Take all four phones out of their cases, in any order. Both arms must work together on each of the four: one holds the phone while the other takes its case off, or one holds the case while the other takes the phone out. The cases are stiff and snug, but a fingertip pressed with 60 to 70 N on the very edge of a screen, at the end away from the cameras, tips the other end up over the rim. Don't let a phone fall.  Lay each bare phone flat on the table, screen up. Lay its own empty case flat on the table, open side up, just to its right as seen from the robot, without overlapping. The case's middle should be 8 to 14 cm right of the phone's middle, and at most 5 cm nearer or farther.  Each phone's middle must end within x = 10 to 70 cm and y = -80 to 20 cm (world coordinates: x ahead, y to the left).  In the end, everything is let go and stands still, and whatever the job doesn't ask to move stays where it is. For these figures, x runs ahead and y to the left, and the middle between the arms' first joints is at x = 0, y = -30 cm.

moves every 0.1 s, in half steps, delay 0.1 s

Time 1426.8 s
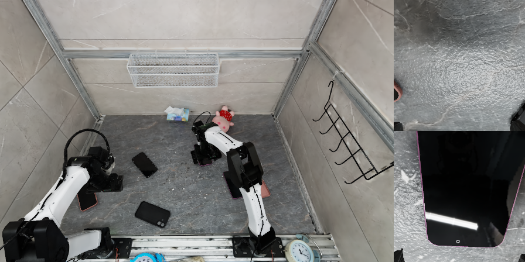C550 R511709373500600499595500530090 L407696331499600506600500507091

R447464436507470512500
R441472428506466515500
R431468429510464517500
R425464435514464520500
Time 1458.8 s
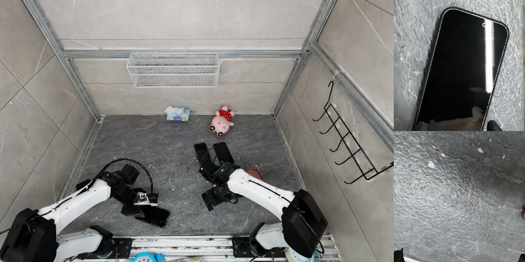C550 R524701322501600503589498546090 L443709315536593487499487401048

R419510485502474499500 L498490504478464494470
R418510483502472499500 L497492502478464494489
R418510483502472499500 L497492502478462494500
R416508484500472500500 L497492502478462494500
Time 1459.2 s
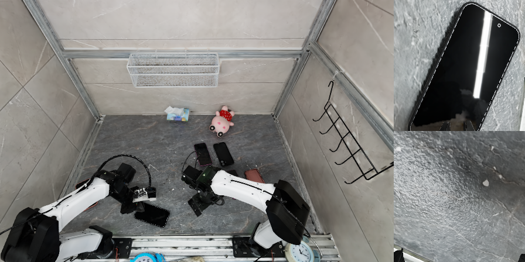C550 R510702318501600502580498560090 L441709316538592486516479404014

R419508485500470500500 L498494501478464494500
R418510483499468498500 L497496499475464494500
R418510478499466498500 L497496499475464494500
R420510477499464498500 L496496498475464494500
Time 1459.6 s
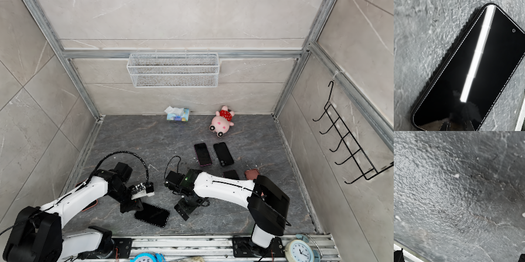C550 R493704316500600503568498573090 L439709317541590486534471411014

R421512476497464499500 L495494499474462495500
R423512475496464498500 L495496499474460495500
R436512477495468496500 L496494498475464496500
R448516479497472495500 L496494500474460495500
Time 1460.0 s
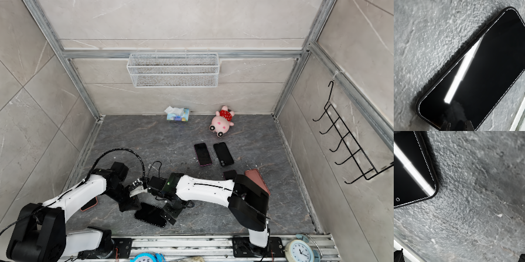C550 R478706313498600503554499584090 L437710317543589485549463421014

R462518478497474495500 L493496500469456495500
R467520480496476493500 L489496502467452496500
R468522481497478495500 L490496503465450495500
R482516485497484495500 L498492501474464495500
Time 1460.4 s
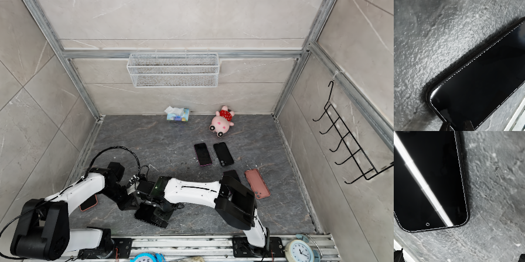C550 R471708312498600503546499589090 L434711318545588483563455436014

R487516486497486495500 L499492503476466495500
R486512487497488495500 L500492504478468494500
R483514487496488498500 L497494506478466494500
R492514486497490495500 L500494504483474494500
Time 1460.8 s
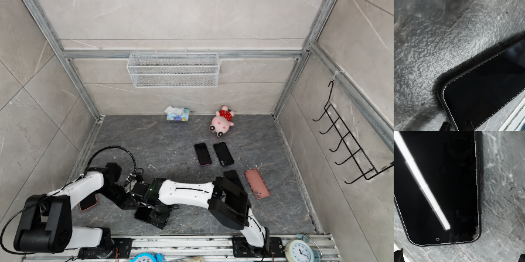C550 R467710311498600502540499592090 L432713318548586481573449454014

R496512486497490495500 L503494505485478495500
R493512488497490495500 L503498505485478495500
R491512489498490497500 L501502506484476496500
R491514489497490495500 L500504507484476496500
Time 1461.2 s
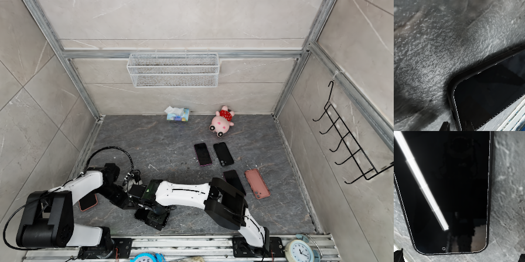C550 R465711310498600502537499593090 L431714318549585480577447464014

R493514488497490495500 L501504509485476495500
R496510489497492495500 L502500508490482494500
R503508489497494495500 L506496506494488494500
R507506489497494495500 L508494502496492493500
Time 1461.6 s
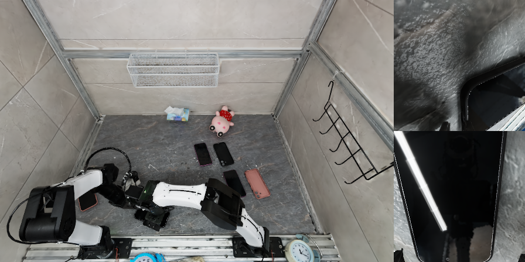C550 R463712310498600502535499594090 L430715318550584480580446472014

R508506490497496495500 L508492502496494493500
R508506490497496495500 L507492500496494493500
R508506490497496495500 L507492500496494493500
R507506491 L506494499495494496500
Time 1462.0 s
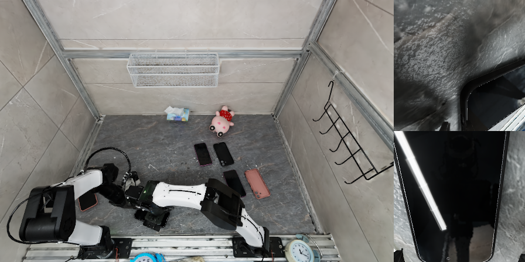C550 R463712309499600502534499594090 L430715319551584481579446473014

R505506493 L506496499495496496500
R502504496 L503496498
hold
hold
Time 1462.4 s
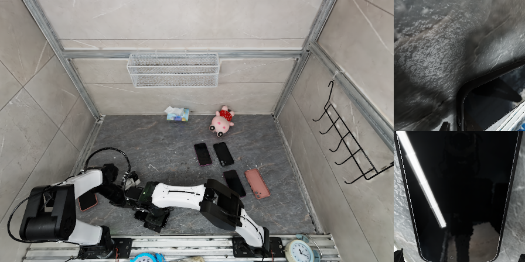C550 R464713308500600500532499595090 L431715319553582480579443476014

hold
hold
hold
hold
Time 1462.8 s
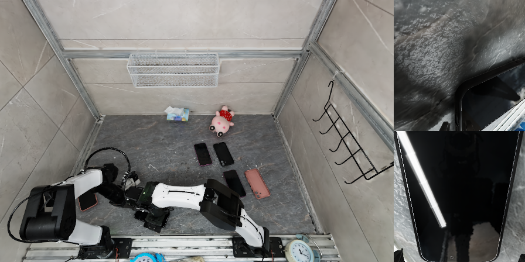C550 R464713308501600500532499595090 L431714319553582480579443476014

hold
R506500499498496501500
R513500495498492501500
R513506495498492501500
R512510497
R503504501
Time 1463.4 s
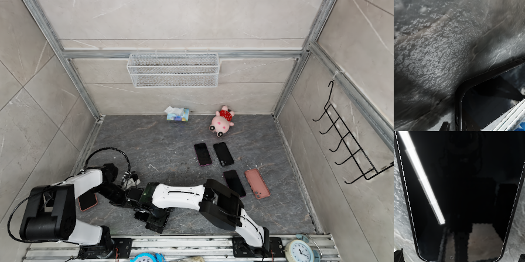C550 R466715307503600499529500596090 L431714319553582480579443476014

R499500503501500506500
R498500501
R501504502
R501506502
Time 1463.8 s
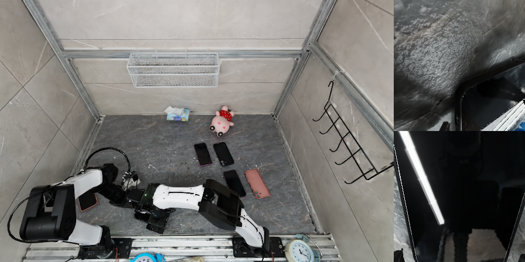C550 R466716307502600499529500596090 L431714319553582480579443476014

R501504502
hold
hold
hold
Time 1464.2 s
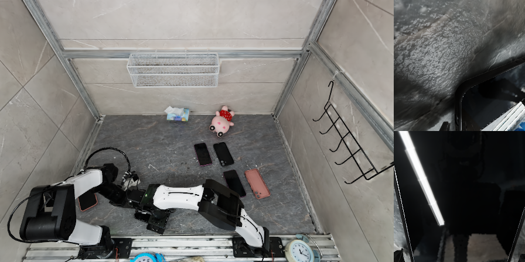C550 R466717307502600499529500596090 L431714319553582480579443476014

R503496501
R499492503
R497490502
R497488502
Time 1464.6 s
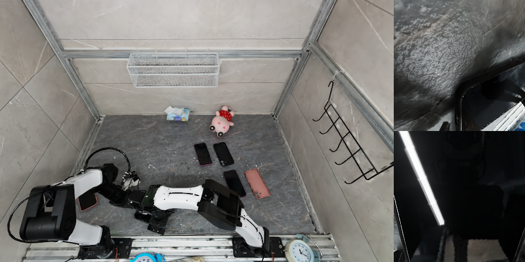C550 R466718307502600499529500596090 L431714319553582480579443476014

R498488501
R498490501
R500494500
hold
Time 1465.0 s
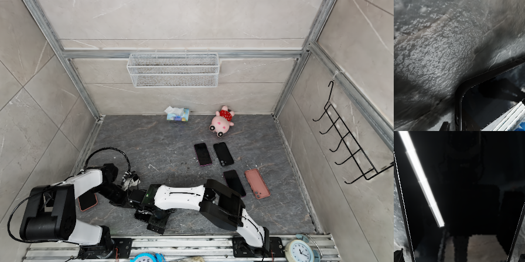C550 R466716307500600500529500596090 L431714319553582480579443476014

hold
R502502499501500497482
R502502499501500497482
R500502500500500500490
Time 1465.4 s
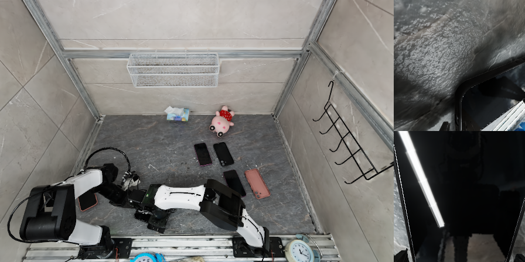C550 R466716307500600500529500596078 L431714319553582480579443476014

hold
hold
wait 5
R503502501501500497511
R503502501501500497511
